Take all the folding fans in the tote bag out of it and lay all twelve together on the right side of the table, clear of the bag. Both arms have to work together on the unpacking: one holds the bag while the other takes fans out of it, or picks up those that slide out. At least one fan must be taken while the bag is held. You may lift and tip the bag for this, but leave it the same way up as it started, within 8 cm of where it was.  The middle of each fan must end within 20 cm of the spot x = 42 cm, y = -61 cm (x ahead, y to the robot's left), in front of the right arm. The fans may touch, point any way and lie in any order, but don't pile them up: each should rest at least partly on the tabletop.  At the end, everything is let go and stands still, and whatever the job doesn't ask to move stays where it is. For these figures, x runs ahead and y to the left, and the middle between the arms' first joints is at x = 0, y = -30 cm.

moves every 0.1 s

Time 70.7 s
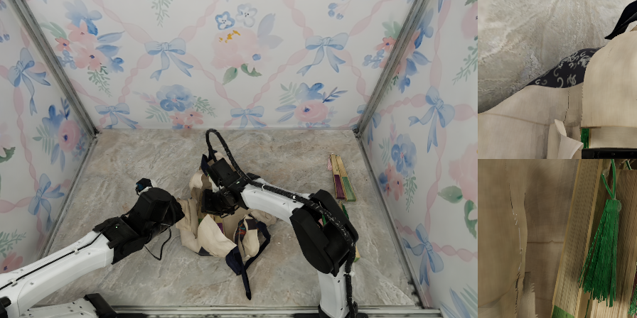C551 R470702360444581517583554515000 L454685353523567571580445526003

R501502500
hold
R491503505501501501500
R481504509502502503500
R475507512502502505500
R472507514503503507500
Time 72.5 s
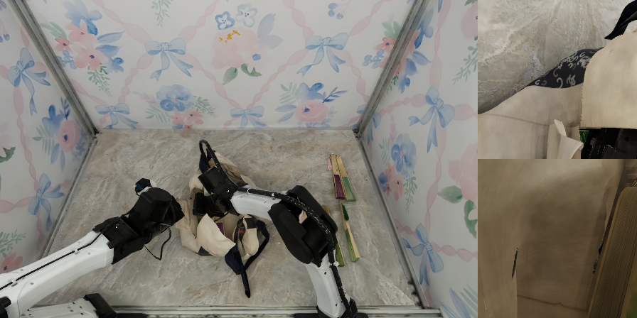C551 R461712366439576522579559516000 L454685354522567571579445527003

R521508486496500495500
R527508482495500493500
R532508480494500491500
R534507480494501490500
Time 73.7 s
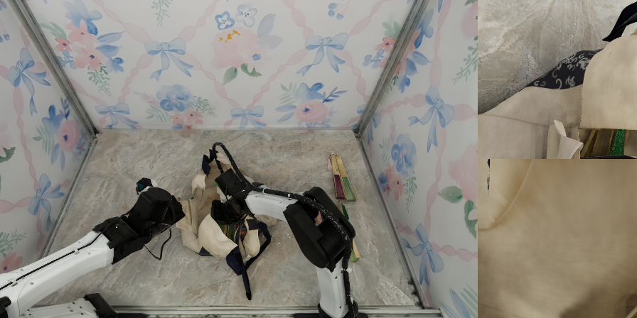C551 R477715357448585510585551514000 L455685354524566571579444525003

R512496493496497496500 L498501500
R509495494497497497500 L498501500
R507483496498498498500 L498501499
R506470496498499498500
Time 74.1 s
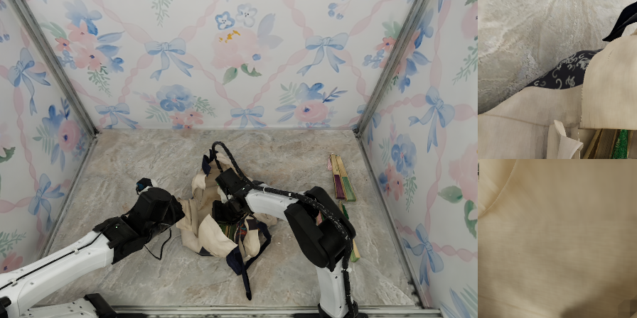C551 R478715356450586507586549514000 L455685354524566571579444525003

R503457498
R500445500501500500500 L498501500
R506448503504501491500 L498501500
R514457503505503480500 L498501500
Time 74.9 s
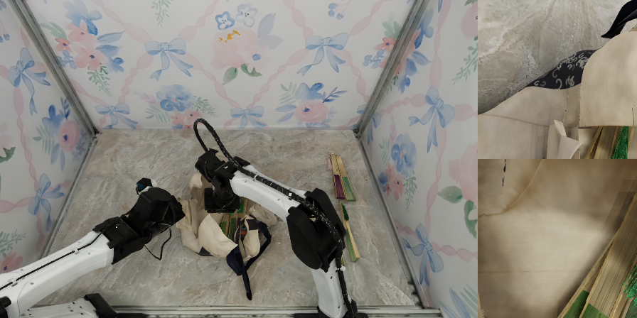C551 R481700358481597512598517513044 L455685354524566571579445525003

R529501497500506474530
R523496498501505484511
R517493498501503491500
R510492500502503495500
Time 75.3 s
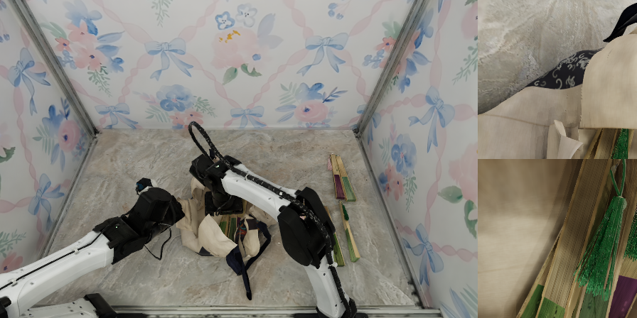C551 R486702357498599512599501511064 L455685354523566571579445526003

R506492501502502498500
R504492502502502499500
R502492501
R501492501
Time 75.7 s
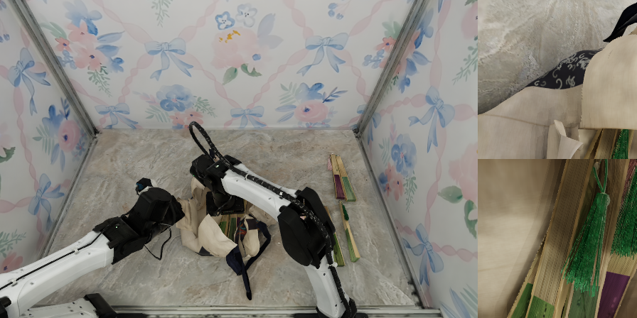C551 R488701357501599512600498509064 L455685354523566571579445526003

R500493501
R500494501
R499495501
R499495501
R499496500
R499496500
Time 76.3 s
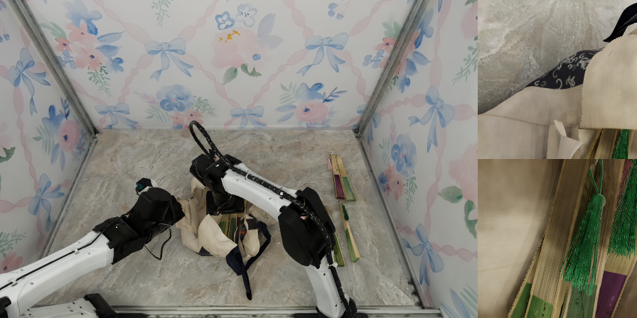C551 R488700357501599513600498509064 L454685354523566571579445526003

R499496500
R499498500
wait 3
R504507504497503500500
R507512507494506500500
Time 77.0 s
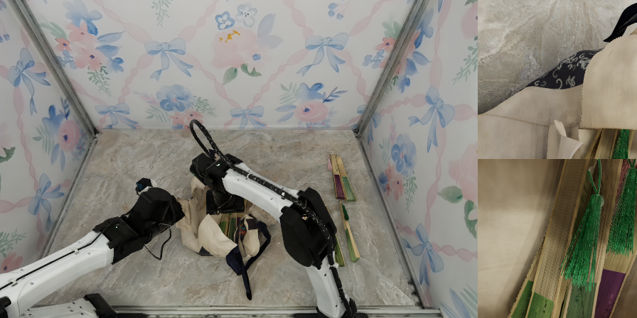C551 R487699357500599513600499508064 L454685354523566571579445526003

R510516509492508500500
R512523509490508499500
R511526505490506497500
R507524499491503497500
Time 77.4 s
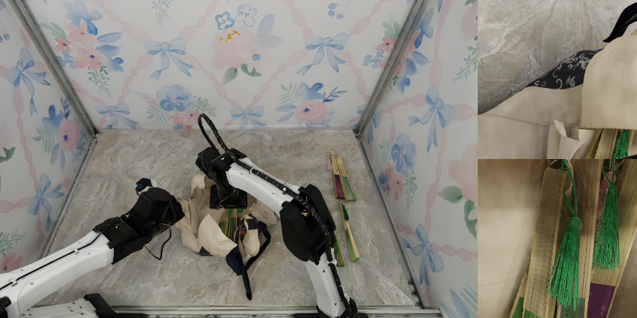C551 R490700361499599510600500502064 L454685354523566571579445526003

R503527496493502498500
R501532497494501498500
R501539497495501498500
R502545497495501498500
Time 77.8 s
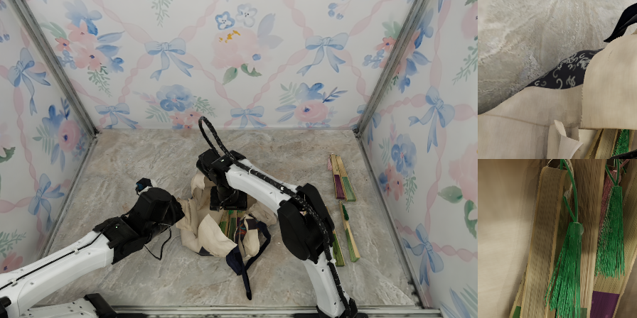C551 R490704361500600509600500501064 L454685354523566571579445526003

R503539497495501498500
R501530499495501499500
R501523499495501499500
R502521497495501498500
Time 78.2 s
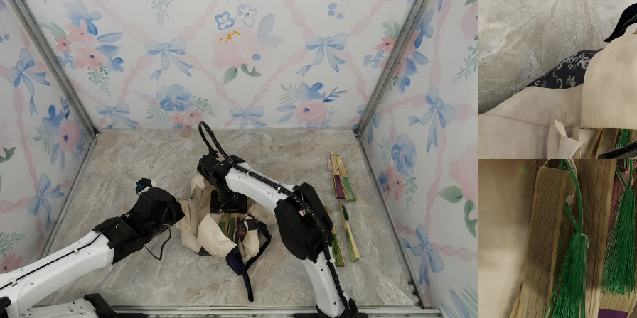C551 R490707361499600509600501501064 L454685354523566571579445526003

R503521496495501498500
R503521497495501498500
R504519496495500498500
R504513496496500498500
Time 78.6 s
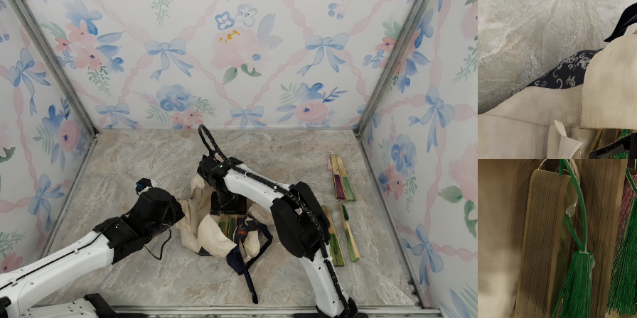C551 R490712361501600507600499501064 L454685354523567571579445526002

R503506496497500499460
R502501497499500499460
R502500498499500499460
R502500498500499499475
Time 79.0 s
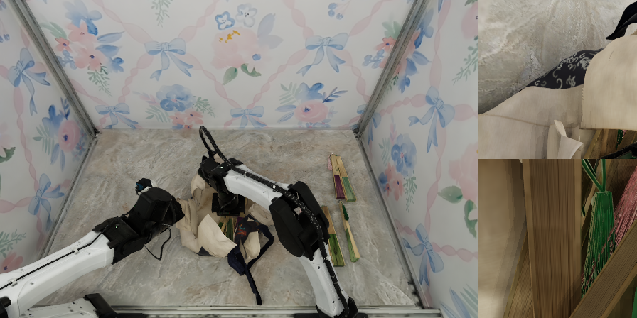C551 R490713361500600505600500500021 L454685353523567571579445526003

R502499499500499499479
R501499500500500499479
R501499500500500499479
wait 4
R501498500500500499514
R501496500500500500509
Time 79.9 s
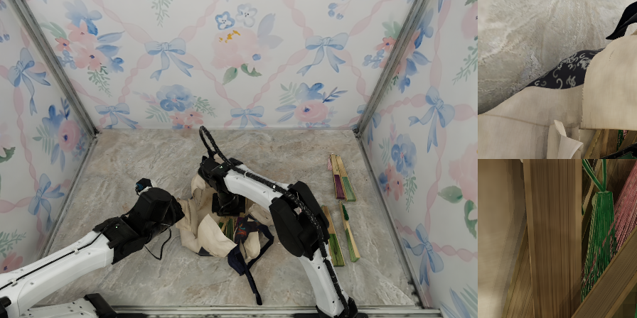C551 R490713360501600504600499500026 L454685353523567571579445526002

R500496500500500500522
R498495503502500501512
R497495504502500501508
R496494505503500502500
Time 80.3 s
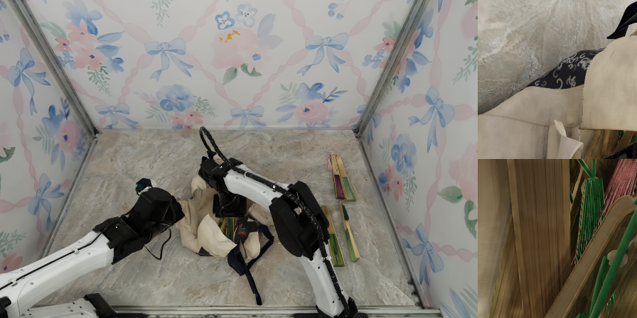C551 R491713359502600503600498500043 L454685353523567571580445526002

R496486505503500502500
R496478506503499502500
R494470504503501502500
R494466502503503502500
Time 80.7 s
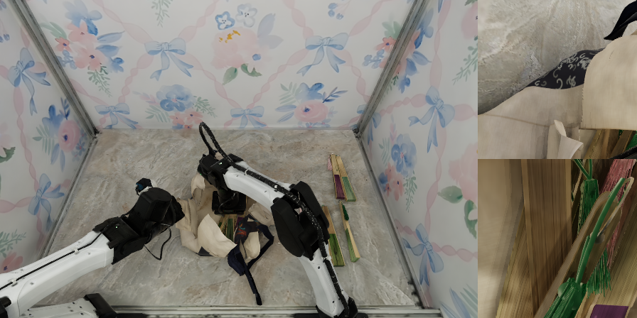C551 R491708360502600503600498500043 L454685353523567571580445526002

R493469495502507502500
R493473490502511501500
R494479490502509501500
R494483494503506502500
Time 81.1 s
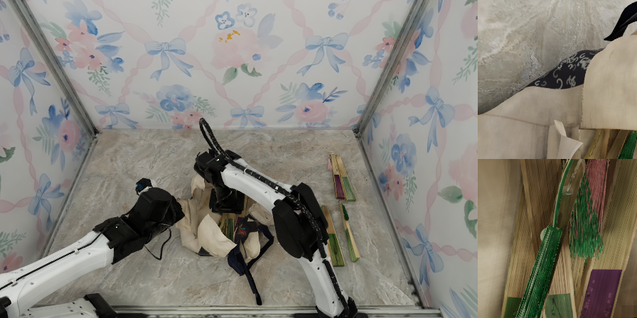C551 R490704357504600501600496493043 L454685354523567571580445526002

R495485500504504503500
R496485503505503503500
R496485504505502504500
R495485504505501504500
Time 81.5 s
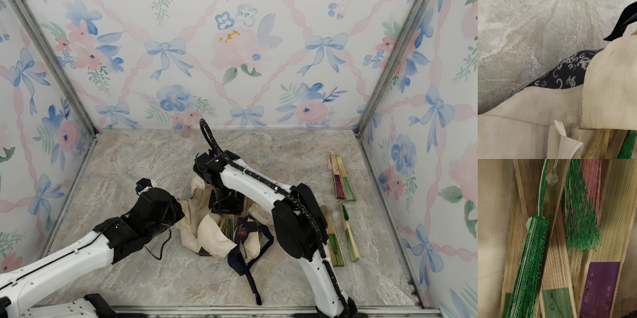C551 R490704357504600501599496490043 L454685354523567571580445526002

R495486504505500504500
R496488504504500503500
R497493503503500502500
R497498502
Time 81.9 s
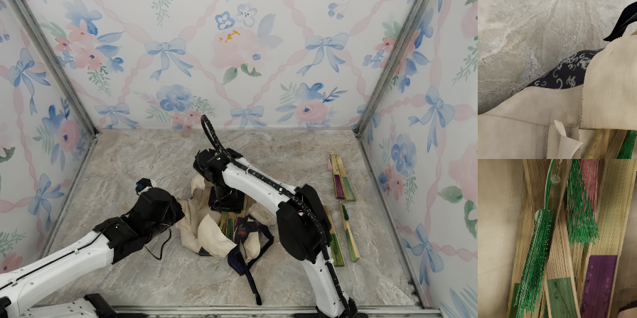C551 R490700357502600504599498489043 L454685354523567571580445526002

R498501501
hold
hold
hold
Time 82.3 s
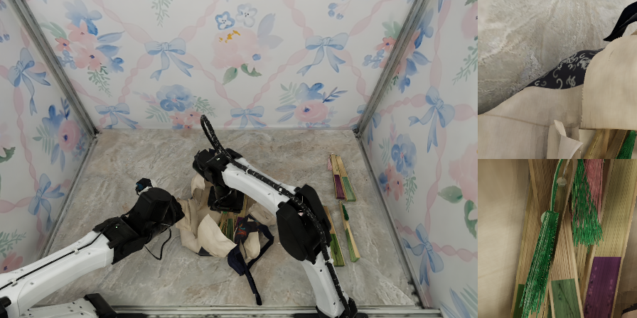C551 R489700358502600505599499489043 L454685354523567571580445526002

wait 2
R498502499503505499500
R494504498506509498500
R492505497508513498500
R493506497509514498500
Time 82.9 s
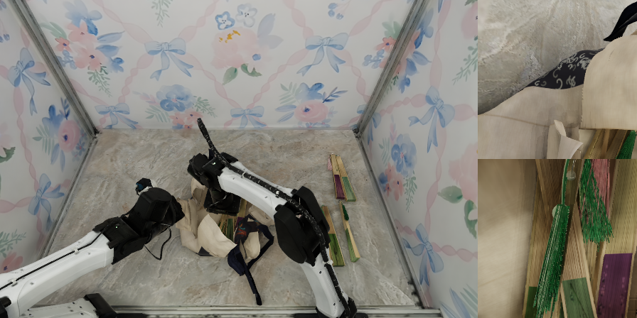C551 R486701357503599510598498483043 L454685354523567571580445526003

R497504499506511499500
R501502502504508499500
R503508504502505499500
R504516503501503499500
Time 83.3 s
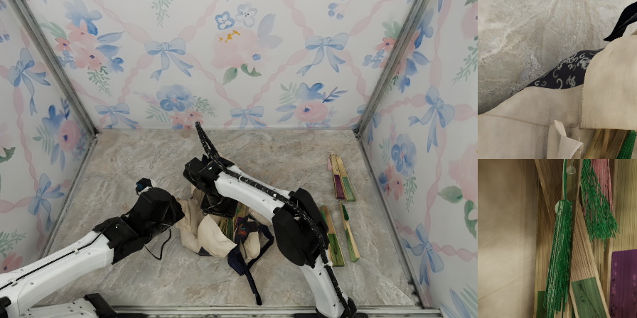C551 R485702357505599515597499476043 L454685354523567571580445526003

R505523502
R505526502
R503519504
R501512504
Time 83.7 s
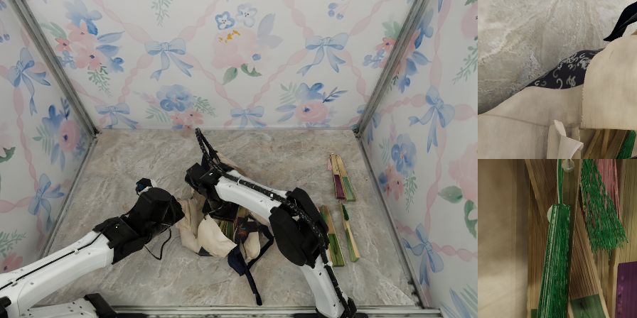C551 R486707357505599515597499475043 L454685354523567571580445526003

R502508503
R504508501
R505508501499501498460
R506508500499501498460
